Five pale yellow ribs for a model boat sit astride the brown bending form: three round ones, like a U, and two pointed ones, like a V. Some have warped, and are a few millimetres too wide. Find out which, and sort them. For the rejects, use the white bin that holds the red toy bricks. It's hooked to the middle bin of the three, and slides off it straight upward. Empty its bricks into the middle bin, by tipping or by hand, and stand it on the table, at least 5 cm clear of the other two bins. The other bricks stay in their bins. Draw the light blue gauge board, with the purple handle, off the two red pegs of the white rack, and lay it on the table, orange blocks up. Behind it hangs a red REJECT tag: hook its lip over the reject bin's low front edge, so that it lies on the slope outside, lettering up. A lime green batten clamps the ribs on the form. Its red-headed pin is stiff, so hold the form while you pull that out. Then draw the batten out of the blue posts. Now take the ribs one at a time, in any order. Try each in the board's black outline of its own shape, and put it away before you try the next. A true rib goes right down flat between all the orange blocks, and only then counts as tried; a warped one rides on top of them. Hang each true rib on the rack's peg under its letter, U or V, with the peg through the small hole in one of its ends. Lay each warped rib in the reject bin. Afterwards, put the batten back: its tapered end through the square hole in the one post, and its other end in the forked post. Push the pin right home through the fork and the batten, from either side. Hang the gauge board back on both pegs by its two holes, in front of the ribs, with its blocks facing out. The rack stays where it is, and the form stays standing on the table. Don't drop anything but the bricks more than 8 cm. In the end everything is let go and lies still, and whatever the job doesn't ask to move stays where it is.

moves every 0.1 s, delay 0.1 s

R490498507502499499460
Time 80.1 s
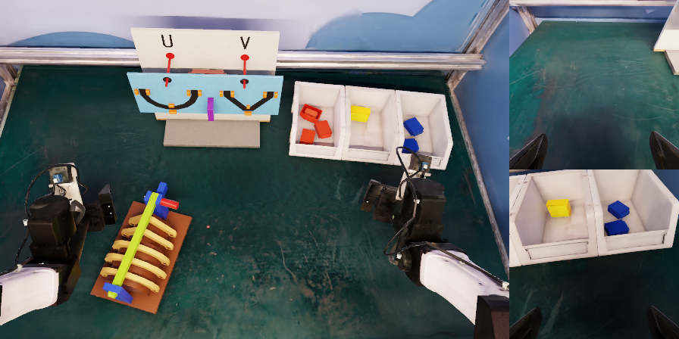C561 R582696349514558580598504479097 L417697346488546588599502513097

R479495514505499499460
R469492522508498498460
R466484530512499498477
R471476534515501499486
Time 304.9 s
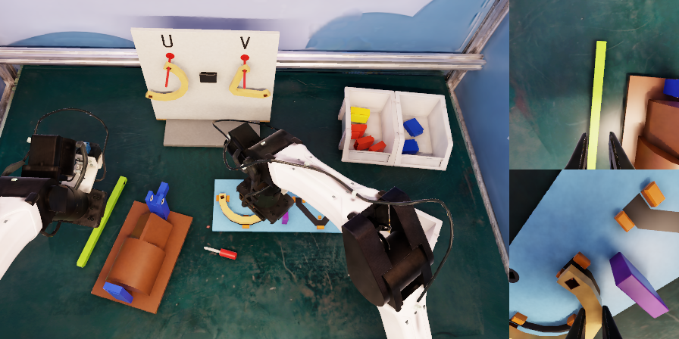C561 R512706338500600500570500429013 L426692334503593535598504481021

L503514509501506497500
L502515507500505497500
L502514506500504498500
L502512505500504498500
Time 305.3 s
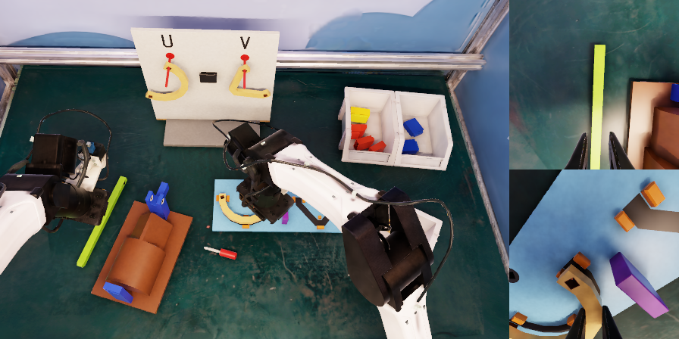C561 R512706338500600500570500429013 L426696337506594534597503477021

L502511505500504498500
L502511504500504497500
L502511505500504497500
L502507504500503498500
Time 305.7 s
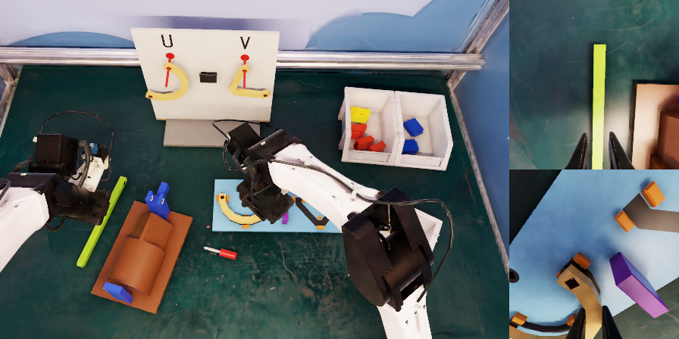C561 R512706338500600500570500429013 L426699338507594533597502475021

L503505503501503498500
L503502502501502498500
L502501503502502498500
L502501502501502498500
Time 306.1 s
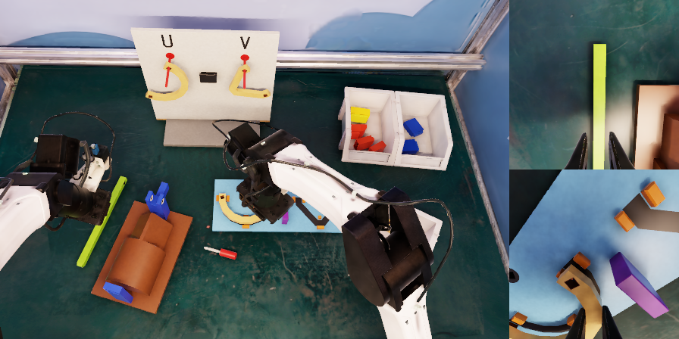C561 R512706338500600500570500429013 L426700338507594532597502474021

L503501502501502498500
L502501501
L501502500
L500502499
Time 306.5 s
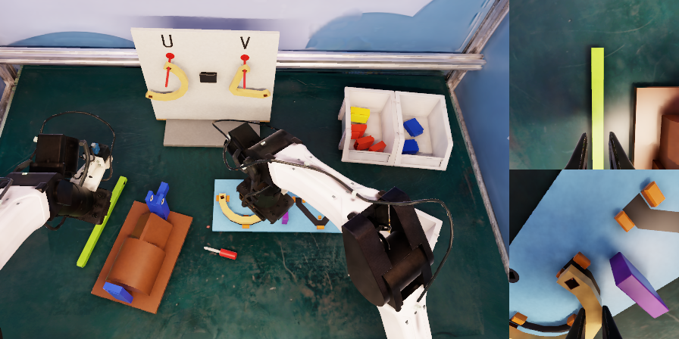C561 R512706338500600500570500429013 L426700339509594533596501473021

L500502499
L500502498
L500502498
L500502498
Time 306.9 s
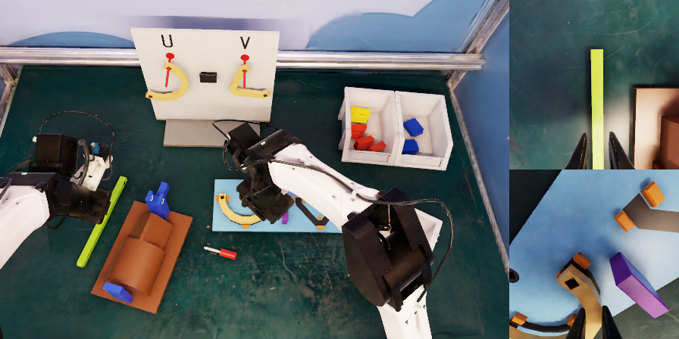C561 R512706338500600500570500429013 L427700339509594534596500472021

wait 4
R500501500
hold
R499502499500500499490
R499503499
R499504499
R500505500499501499490
R500505500
R500505500
R500505500
R500505500
R500504500
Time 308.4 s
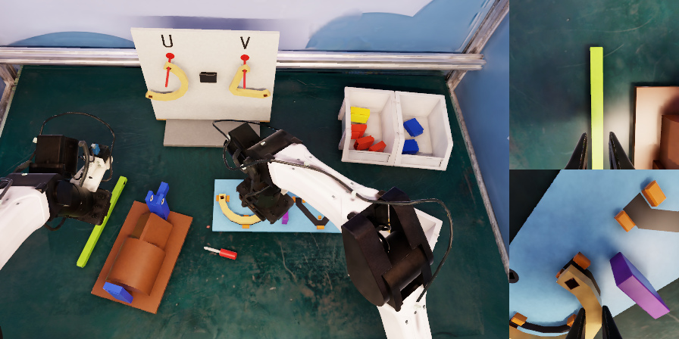C561 R512707338500600500570500429013 L427701339509594533596500472021

R500502500
R500501501
hold
hold
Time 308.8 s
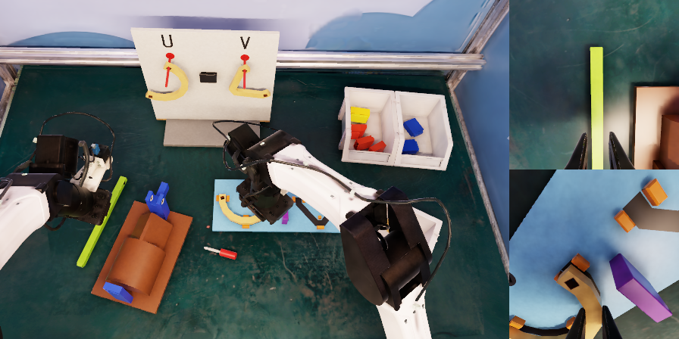C561 R511708338500600499570500428013 L427701339509594533596500472021

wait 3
R499500500
R499502500
R499503500
R499505500501500500490
R499505499
R500505498
R500505498
R500505498
R500504498
R500505498
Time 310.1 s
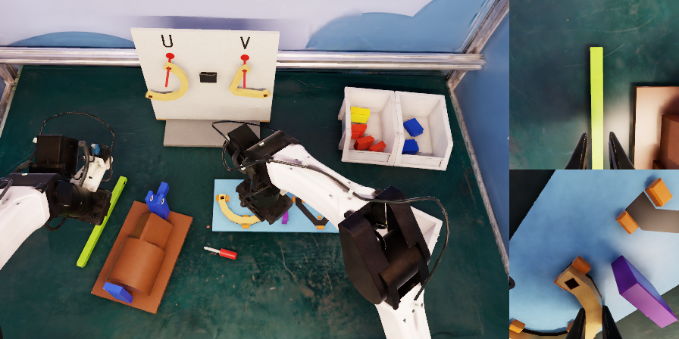C561 R511708338500600500569500428013 L427701339509594533596500472021

R500504498
R500502498
R501502498
R501501498
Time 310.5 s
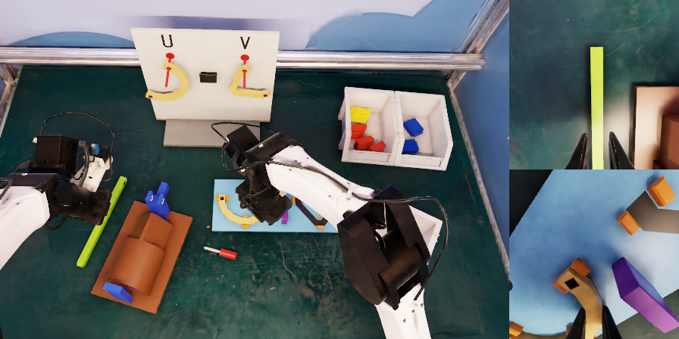C561 R511709338500600500570500428013 L426701339509594533596500472021

R500500500
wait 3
R500495500 L502509504501500500514
R500490500 L505518509501501499514
R500482500 L505525512501501500508
R500474501 L505527514
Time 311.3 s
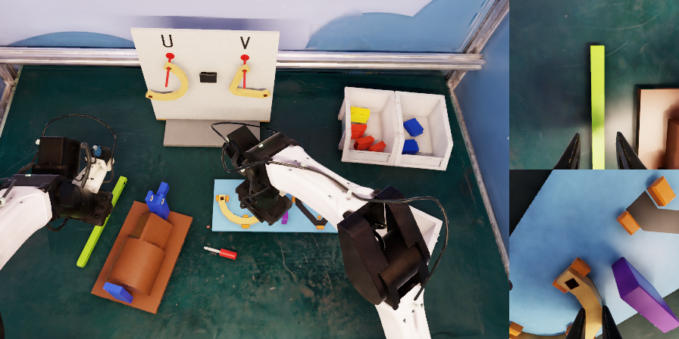C561 R511708338500600500570500428013 L427706339509594531596500472034

R496466505505498498490 L504515512503500499500
R492461507509495495490 L502504510504500499500
R488462511515492492490 L501497508504499499500
R488466514518490489490 L501497506503499499500
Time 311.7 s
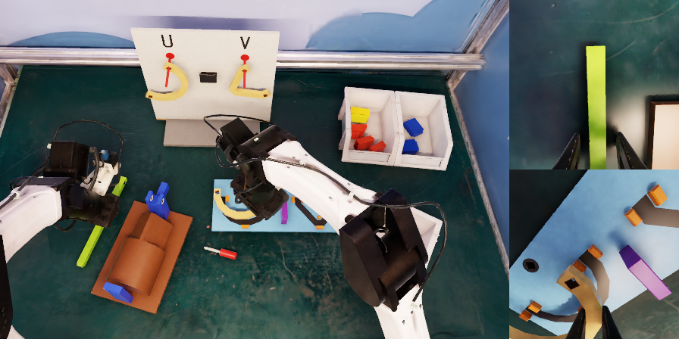C561 R508702340502600505572502430013 L427710341509594532596500471035

R490471517520490487490 L501497504
R492473520521490485490 L501498503
R492475523522490485490 L501498502
R492477524522490484490 L501498502
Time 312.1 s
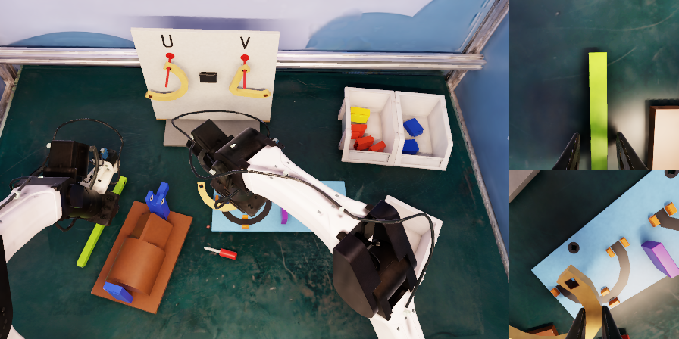C561 R501694342509597524580507440013 L427710342509594533596500472035

R492477526523490484490 L501499501
R489474528525490485490
R488472529525489485490
R487470530526489486490
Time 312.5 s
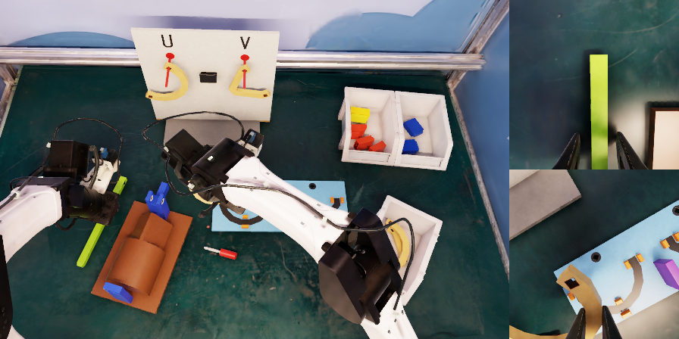C561 R496691346518589543587506452013 L427710342509594534596500472035

R486469531527489486490
R485468531527490487490
R484468530527490487490
R484469529527490486490
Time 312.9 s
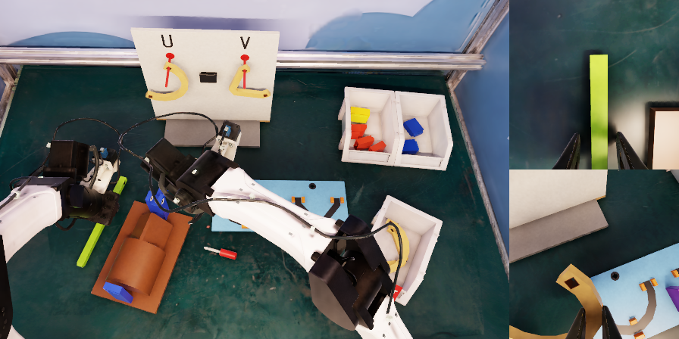C561 R490685352520575563594504465013 L427710342510594534596500472035

R484469529527490486490
R485469528527491486490
R484467528527491487490
R483464527528491488490
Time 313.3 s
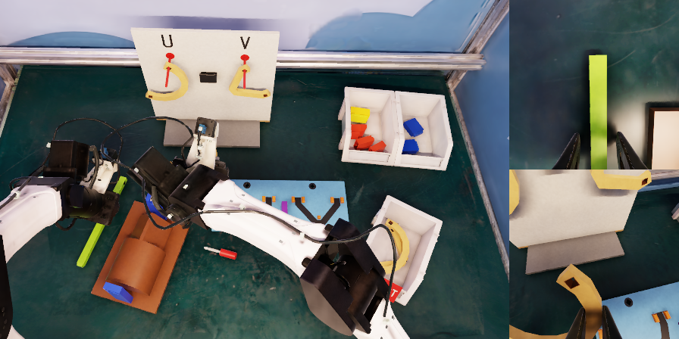C561 R484681357519558579598497479013 L427710342510594534596500472035

R481461527529491489490
R480457526529491490490
R481451527530491491490
R482450527530491492490
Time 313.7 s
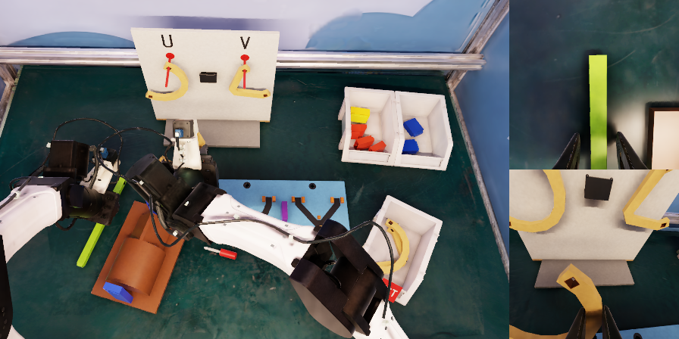C561 R478678363513538592599486491013 L427710342510594534596500472035

R483453525529492492490
R484456523528492493490
R490463517521495496490
R494465517518496499490
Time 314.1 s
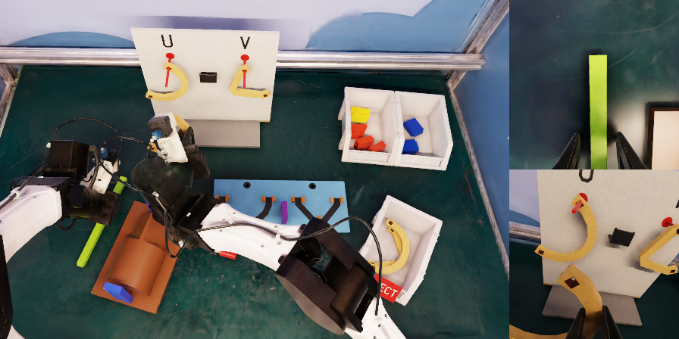C561 R471672368505515599597475499013 L427710342510594534596500472035

R497467519515497500490
R498470520513497502490
R500472520510498503490
R501471519509499505490
